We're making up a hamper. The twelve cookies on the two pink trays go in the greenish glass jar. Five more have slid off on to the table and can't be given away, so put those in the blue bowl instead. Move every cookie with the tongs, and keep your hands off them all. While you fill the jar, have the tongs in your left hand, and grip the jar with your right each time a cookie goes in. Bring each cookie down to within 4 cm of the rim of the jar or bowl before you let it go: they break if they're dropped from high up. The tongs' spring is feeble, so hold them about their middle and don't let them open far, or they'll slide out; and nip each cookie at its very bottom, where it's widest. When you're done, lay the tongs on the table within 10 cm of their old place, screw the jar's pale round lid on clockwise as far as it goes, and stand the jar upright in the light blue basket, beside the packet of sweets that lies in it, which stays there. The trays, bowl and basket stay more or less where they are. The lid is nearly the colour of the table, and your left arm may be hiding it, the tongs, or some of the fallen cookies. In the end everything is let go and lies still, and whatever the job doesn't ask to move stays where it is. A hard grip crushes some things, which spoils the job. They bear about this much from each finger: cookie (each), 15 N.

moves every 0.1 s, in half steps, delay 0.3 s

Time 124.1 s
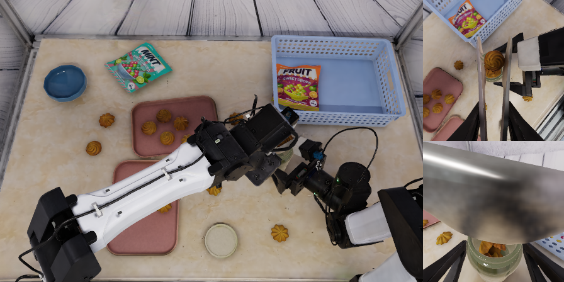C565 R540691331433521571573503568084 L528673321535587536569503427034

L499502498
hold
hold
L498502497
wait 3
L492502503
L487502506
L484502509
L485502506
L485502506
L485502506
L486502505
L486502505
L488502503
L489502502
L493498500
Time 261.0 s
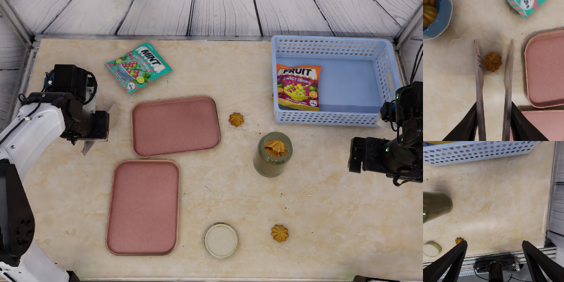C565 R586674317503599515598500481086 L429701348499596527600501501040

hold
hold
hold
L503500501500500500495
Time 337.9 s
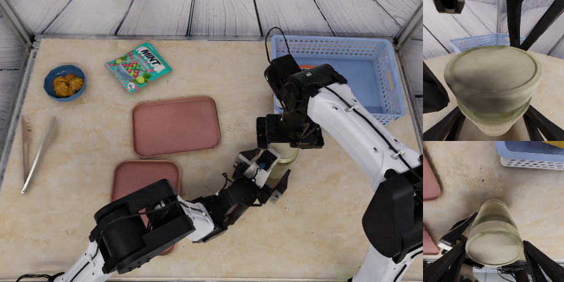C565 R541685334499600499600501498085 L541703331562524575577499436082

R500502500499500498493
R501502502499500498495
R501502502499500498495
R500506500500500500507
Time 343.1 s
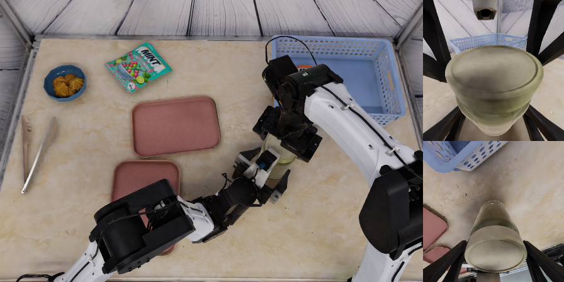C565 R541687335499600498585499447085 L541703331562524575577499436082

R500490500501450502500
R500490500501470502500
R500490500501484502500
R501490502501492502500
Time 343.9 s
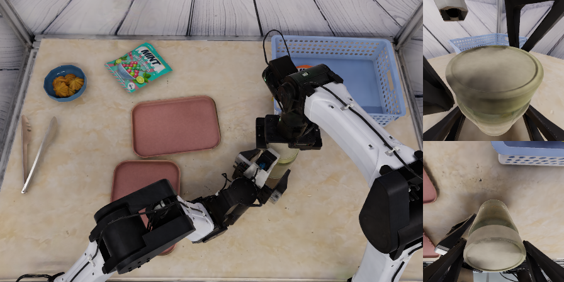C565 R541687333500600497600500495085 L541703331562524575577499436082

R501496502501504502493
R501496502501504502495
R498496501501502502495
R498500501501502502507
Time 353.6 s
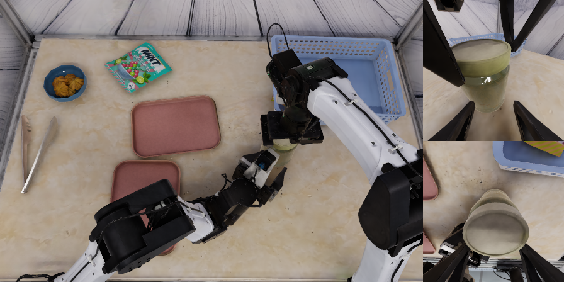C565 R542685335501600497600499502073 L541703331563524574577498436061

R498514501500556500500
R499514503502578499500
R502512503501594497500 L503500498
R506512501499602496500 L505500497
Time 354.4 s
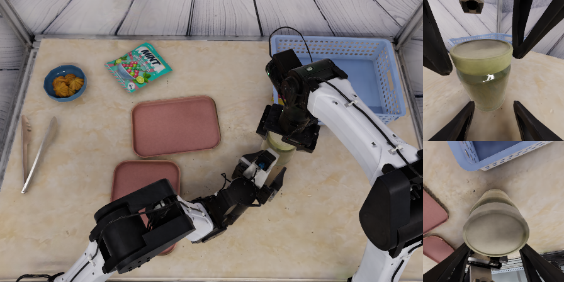C565 R541685337497600499589503454073 L540703331563524574577499436061

R513512491493594493500
R512512489493580493500
R514512488493554493500
R512512489494532492500
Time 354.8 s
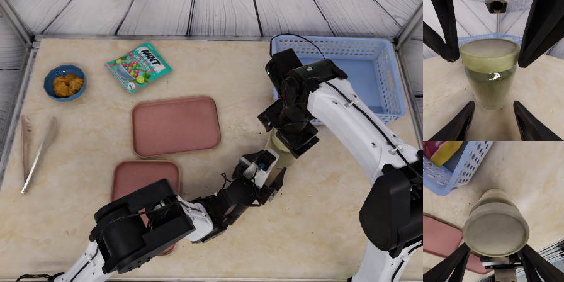C565 R541685338496600501556503417073 L540703331563524574577499436061

R514512488494516492500
R514512488494510492500
R514512488494506492500
R514512488494504492500
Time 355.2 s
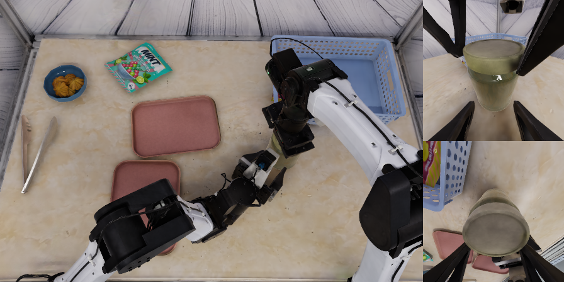C565 R541685338495600501533503406073 L540703331563524574577499436061

R514512488494502492500
R512512489494502492500
R512510489494502492500
R512510489494500492500
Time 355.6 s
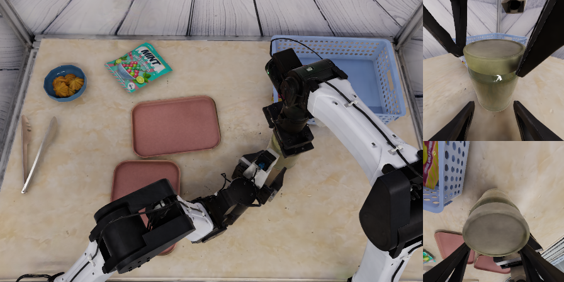C565 R541685338495600501530503405073 L540703331563524574577499436061

R512510489494500492500
R512510489495500493500
R512510489494500495500
R512510489494500495500
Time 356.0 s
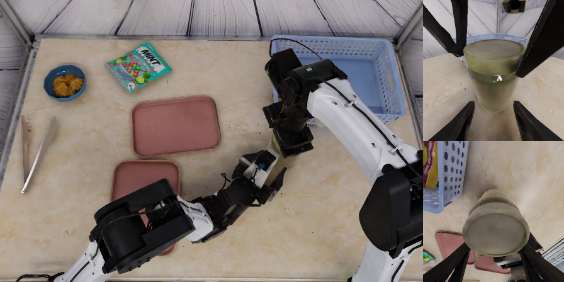C565 R541685338495600502529503404073 L540703331563524574577498436061

R512510489494500495500
R512510489494500495500
R512510489494500495514 L500500500500500500526
R512510489494500495513 L500500500500500500526
R512508492494498495509 L500500500500500500514
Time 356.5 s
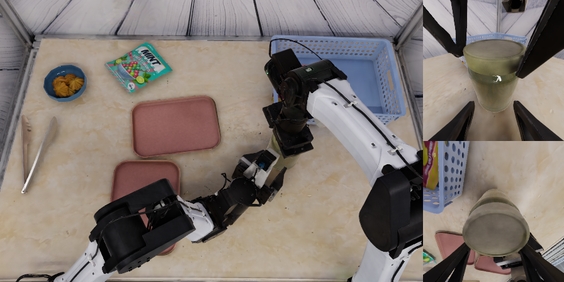C565 R541685338496600502529503404073 L540703331563524574577499436061

R507498503
R505492504
R505490504
R513488513
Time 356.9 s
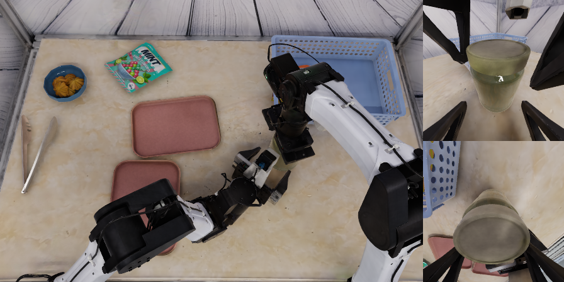C565 R542688337498600498529499404085 L540703331563524574577499436086

R522486519
R527488525 L508500509
R531488527 L520500518
R521492524 L529502524
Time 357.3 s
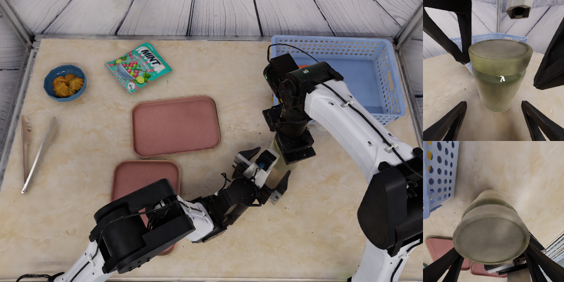C565 R543687336499600497530498405085 L540703331563524574577499436086

R511494517 L528510527
R502496513 L514518520
R501496512506488501500 L508520519499500506500
R501496512505478504500 L506520520
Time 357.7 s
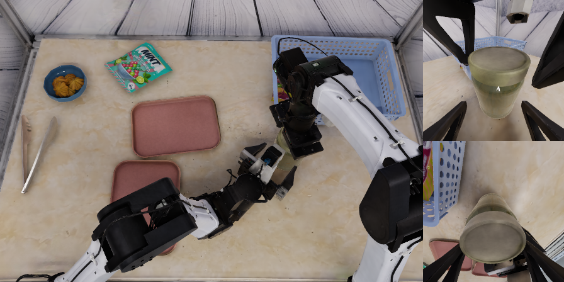C565 R547686338499600497530497405085 L545701333563522574577498436086

R501496512505474504500 L507516522
R499496513505476504500 L506514520
R499496513505466504500 L502512518
R499496513505454504500 L505512518
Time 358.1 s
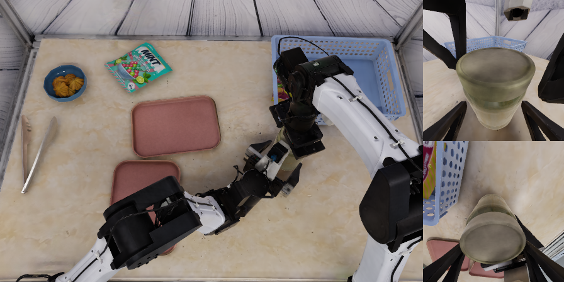C565 R547686338500600497535497406085 L548702335563522574576498435086

R499496513505446504500 L505516518
R497496514505446504500 L504516519
R497496514506428505500 L499516516
R497496514506412505500 L495514511
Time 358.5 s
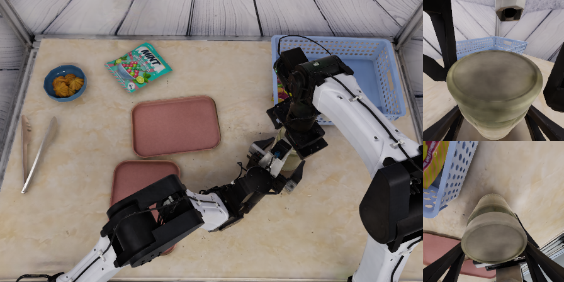C565 R547686338500600496550497413085 L550702337563522574576498435086

R497496514506412505500 L494512509
R497496514506422505500 L494512509
R497496517506446505500 L494510509
R495496518509466506500 L494510509
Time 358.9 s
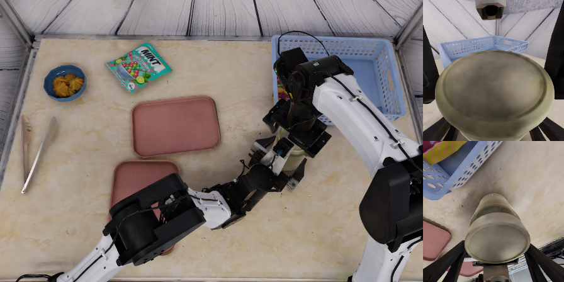C565 R547686338501600495575496434085 L551702338563522574576498436086

R495496521509482506500 L495510506499498503491
R493496522509490506500 L496506505499498503491
R493496522509494506500 L495504503499498503482
R493496522509496506500 L495504503499498503491
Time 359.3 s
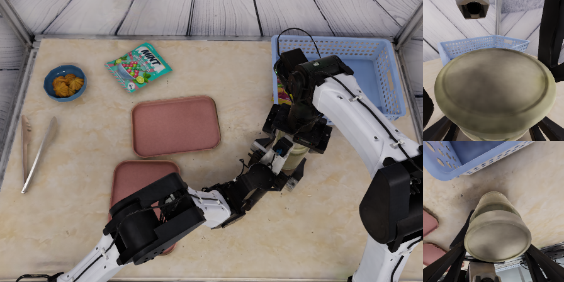C565 R547686336502600494589496455085 L551703339563523574576498435086

R493496522509498506500 L495506503499498503491
R492496517509500506500 L497504502499498503491
R493496515506500505500 L497504502
R492496510505500504500 L497504502
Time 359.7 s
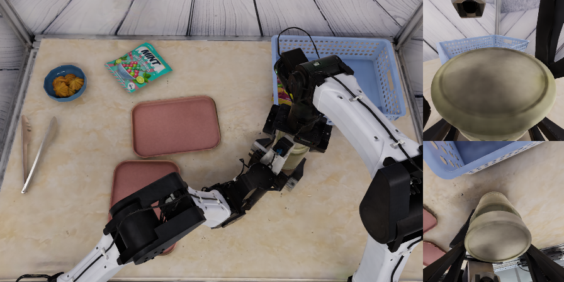C565 R547686337502600494591496459085 L551703339564523574576498435084

R492496506 L497504499
R493496505 L499504498
R494496502 L501504497
R495496503 L499504498
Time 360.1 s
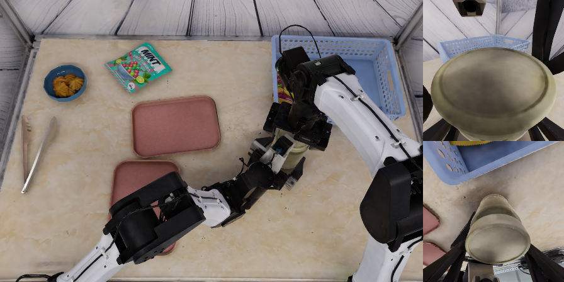C565 R547686338501600496591498459085 L551703339563523574576498435084

R495496503 L501504497
R497498502 L501504497
L501504497
L501504494
L501504494
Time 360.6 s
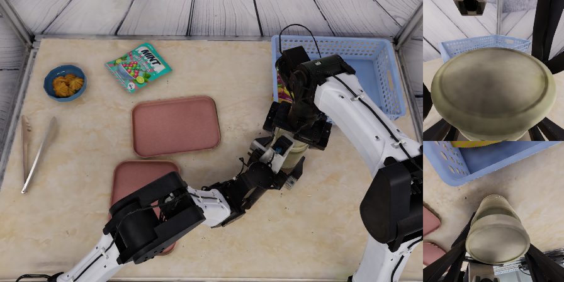C565 R547686339501600497591498459085 L550703340563523575577498436084

L501504497
R503498505 L501504497
R507498510 L501504497
R508498512 L501504497
R512500514 L501504497
R513504513 L502504496
R512508507 L502504496
R508512502494498499500 L502504496
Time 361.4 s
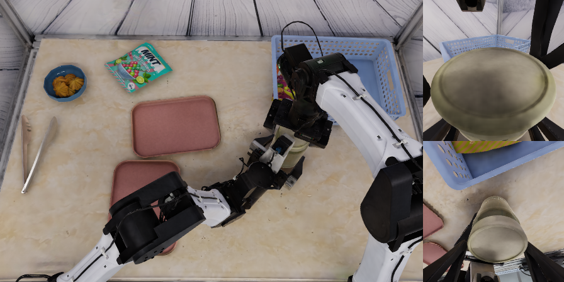C565 R547685340500600499591500458086 L550703340562523575577498436084

R507514495493498497500 L501504497
R505514494493498497500 L499504498
R505514494493500497495 L499504498
R505514494493500497495
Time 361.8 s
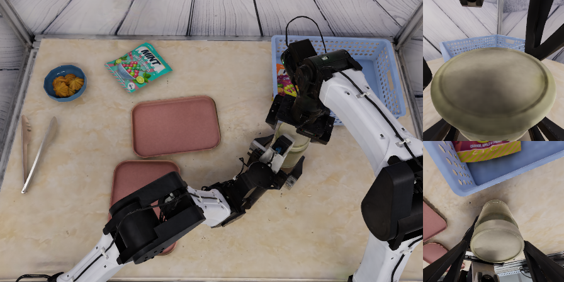C565 R548684342499600501591501458086 L550703340562523575577498437084

R505512494493500497493 L499504498
R502510496494498499493 L499504498
R499504496497500499493 L499504498
R499504496497500499493
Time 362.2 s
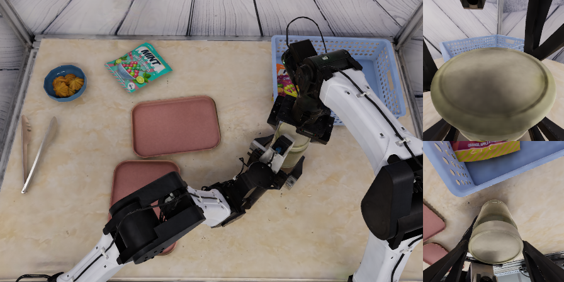C565 R549685342499600499591500458081 L550703340562523575577498437084

R499502496497500499495
R501504497497500499495
R499506496497500499507
R499508496
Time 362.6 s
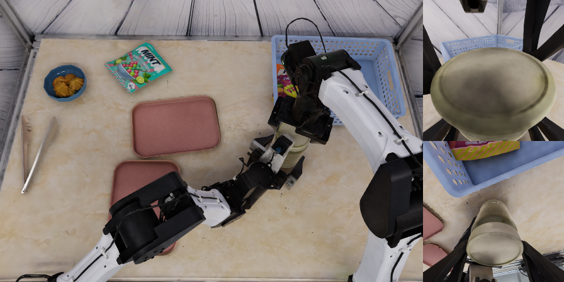C565 R549685342500600499591500458078 L550703340562523575577498437084

R501508497
R501508497
R501508497
R499508496
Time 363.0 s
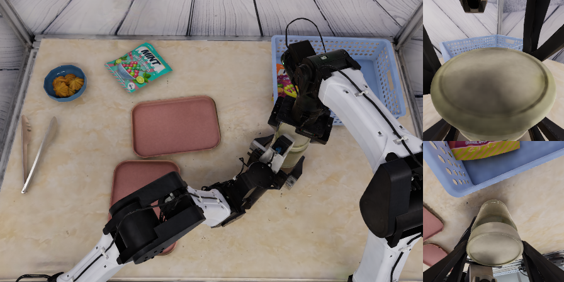C565 R549685342500600498591500458078 L550703340562523575577498437084

R501508497
R501508497
R501508497
R501508497
R501508497
R501508497
R501508497
R501508497
R501508497
R501508497 L499502498501500502514
R501508497
R501508497
R501508497 L507476507501498487500
R501508497 L513454513504496478500
R502508496 L513456513504496478500
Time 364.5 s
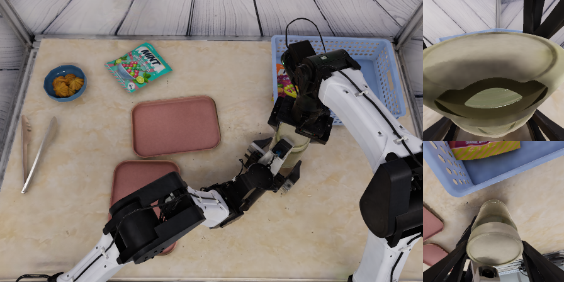C565 R549685342500600498591500458078 L549707339562527574576503435086

R502508496 L517456515504496481500
R502508496 L520460518505498482500
R501508497 L517472518504498488500
R501508497 L513486515502498492500
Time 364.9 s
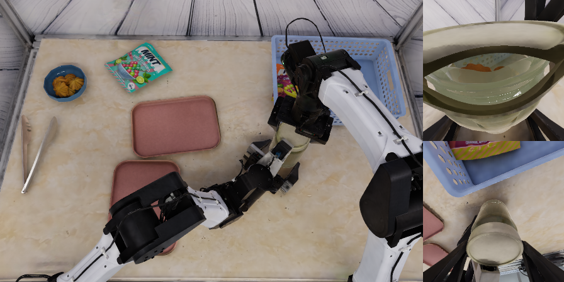C565 R549685342500600498591500458078 L549708338561529573576503435086

R502508496 L511488509500500493500
R502508496 L509488506501500494500
R502508496 L506488505
R501508497 L506488505
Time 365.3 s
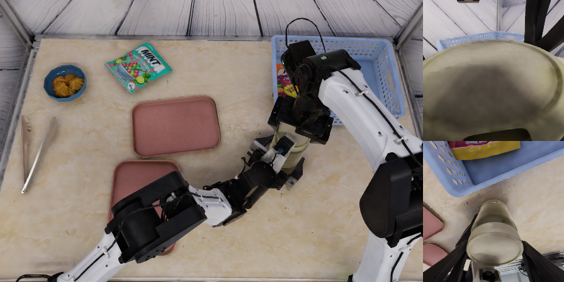C565 R549685342500600498591500458078 L551705340562526575577501436086

R501508497 L506490505
R501508497 L506488505
R502508496 L505490504501502494491
R502508496 L504492502501502497491
R502508496 L504494499501502497482
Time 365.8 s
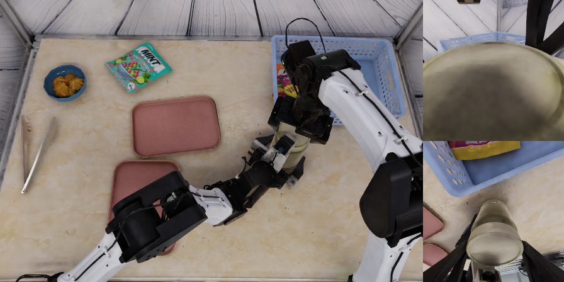C565 R549685342500600498591500458078 L551705341562525575577500436086

R501508497 L504494499501502497491
R501508497 L504494499501502497491
R501508497 L504494499501502497491
R502508496 L504494499
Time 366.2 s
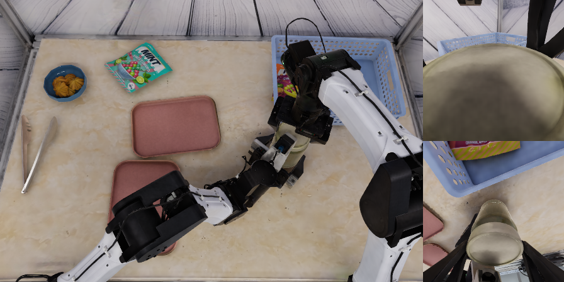C565 R549685342500600498591500458078 L551705341561525575577500437084

R502508496 L504494499
R502508496 L503494501
R501508497 L503494501
R501508497 L503494501
R501508497 L503494501
R502508496 L503494501
R502508496 L502494499
R502508496 L502494499
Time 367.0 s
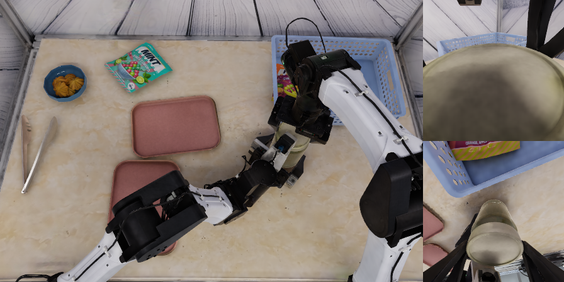C565 R549685342500600498591500458078 L551705341562525575577500436084

R501508494 L502494499
R501508494 L502494499
R501508494 L502496499
R502508496497514499500 L502496499
R502508496497528499500 L502496499
R502508496497554499500 L502496499
R499508496498580501500 L502496499
R499508496498588501500 L497496502
R497506495498590501500 L495496503502492499490
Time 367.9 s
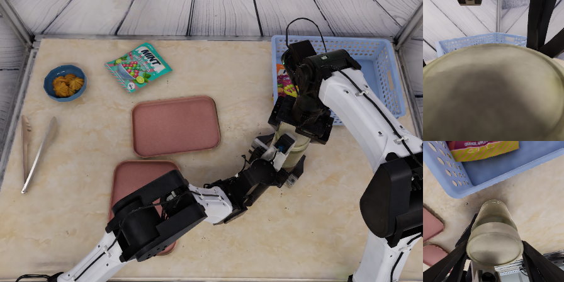C565 R549685342500600499590500456078 L551705341563525574576500435084

R496506498499576503500 L493498505502488499490
R497506499499562503500 L492498506503488501490
R498506501501552502500 L490498507504488502490
R496504501501544502500 L490498507504488502490
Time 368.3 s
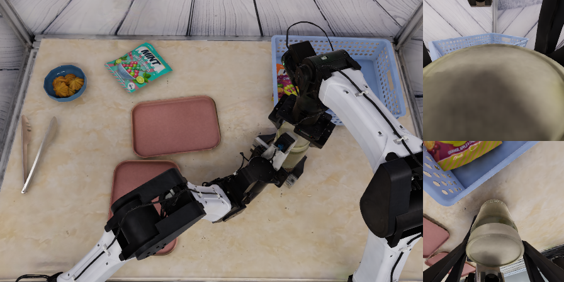C565 R550686342500600498579498438080 L552704341567525570573498432084

R496504501501540502500 L490498507502488503490
R496504501499536503500 L491498508501490502490
R498504501501532502500 L493498507502494503490
R498504501501530502500 L493498507
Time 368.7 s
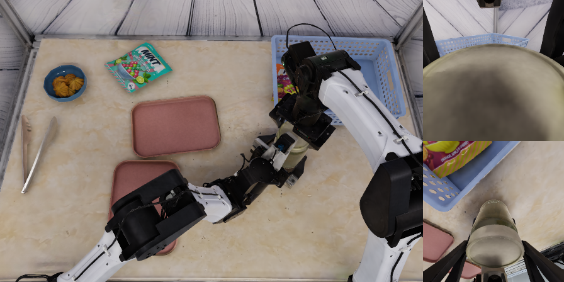C565 R550686342501600498572498431080 L552704341565524572574497433084

R497504499501528502500 L495498506
R498504501501526502500 L495498506
R497504499501526502500 L495500506
R497504499501524502500 L496500505
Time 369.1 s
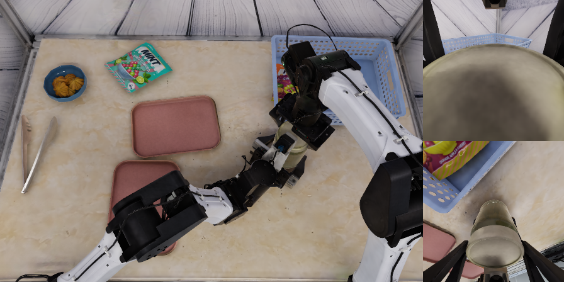C565 R550686342500600498570498428079 L552704341563524574576497436084

R497504499501524502500 L496500505
R498504501501522502500 L496500505
R498504501501522502500 L498500504
R498504501501522502500
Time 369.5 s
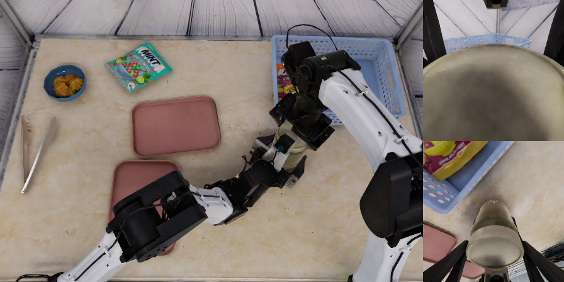C565 R550686342500600498568499427079 L552704341563524574577498436084

R498504501501534502490
R497504499501546502490
R497504499501556502490
R497504499501568502490
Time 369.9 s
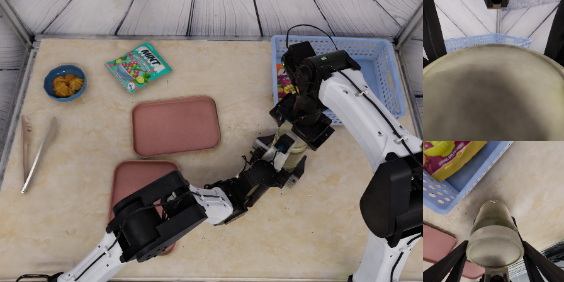C565 R550686342500600498568498427079 L552704341563524574577498436084

R498504501501566502490
R498504501501562502490
R498504501501556502490
R497504502501552502490
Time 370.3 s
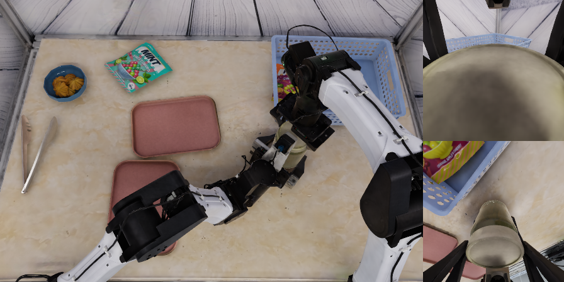C565 R550686342500600498565498424078 L552704341563524573576498435084

R497504502501552502490
R497504502501550502490
R497504502501550502490 L497500502
R497504502501550502490 L497500502
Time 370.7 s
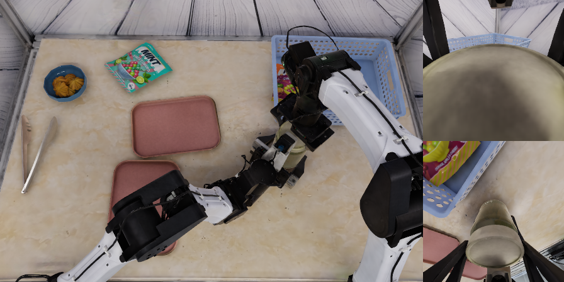C565 R550686342500600498562498422078 L552704341564524573576498435084

R497504502501550502490
R497504502501550502490
R497504502501550502490 L497500502
R497504502501550502490 L497500502
R498504501501550502490
R498504501501550502514 L497500502
R497504502501550502509 L497500502
R499504503501544502506
R503490501502526499500 L511500488495510493490
R507478495503514498500 L514502485492512491490
R507478495503506498500 L514500485492512491490
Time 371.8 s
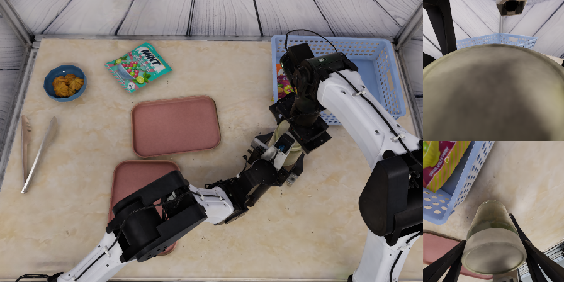C565 R549688343498600498550499414085 L550704343559524577579503439084

R507464495 L514500485494512492490
R507450495 L514500485494512492490
R505440497 L511500488495510493514
R504436499504496499500 L509500492497508495500
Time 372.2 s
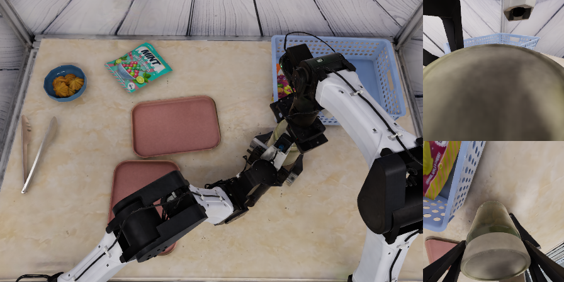C565 R549689343498600498542499409085 L550704343558524578580503440084

R505450497505486497500 L505500494498506497500
R505464497505478494500 L502506496
R507472495509464489500 L499508496
R504470499513452484500 L498510497
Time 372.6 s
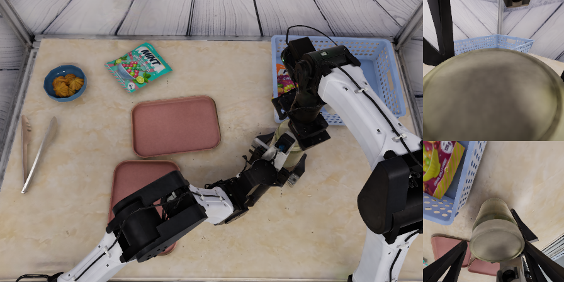C565 R549684343498600497540499408085 L552703342562523575578499437086

R502468499518444483500 L483498482496500508500
R503470498519440482500 L470486470491500511500
R506474501519438482500 L456470453487498513500
R506476508522438483500 L452454448486498515500
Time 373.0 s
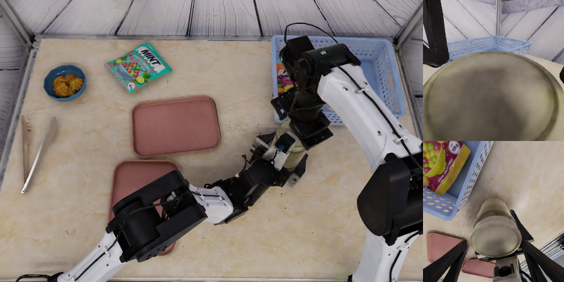C565 R549682342502600499550498413085 L552703341563523574576498436086

R503480512520450486500 L463470460489496512500
R502482513518456488500 L462482455485496517500
R500480514521458488500 L455498451481496522500
R501480512521456488500 L438502441477494530500
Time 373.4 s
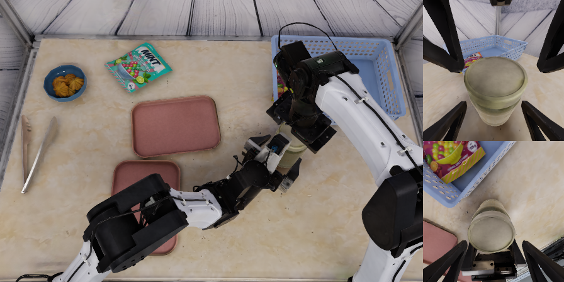C565 R549680340508600505569498427085 L546695335564527572576497435086

R500480510524454489500 L437486439479494529500
R499478513527454489500 L439484442479494529500
R500480514527456489500 L441496449479492529500
R497480517522466490500 L450522466483492528500
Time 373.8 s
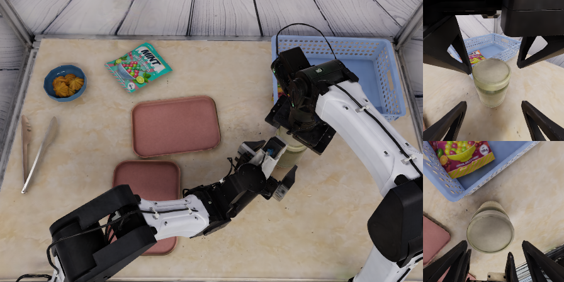C565 R549680339511599511579498439085 L540688327563535569575496434086

R497482517527462489500 L451534471485492527500
R497484514531458489500 L453538474485492527500
R498486511528462491500 L458532478488492525500
R496478515533460492500 L471520486494492519500
